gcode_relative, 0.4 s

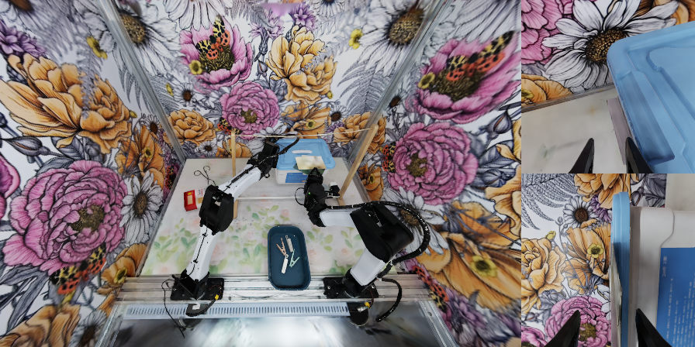R 450 -213 192, 96 -29 1, 1 0 -100, 50. L 577 6 185, 85 -14 -51, -22 -97 -10, 30. Camera -67 58 795, 65 -1 -76, -1 -100 0

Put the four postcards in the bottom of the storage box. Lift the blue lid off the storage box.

T1 G91 G1 X0.2 Y0.4 Z0.7 A-0.1 B0.2 C0.0 S49.7
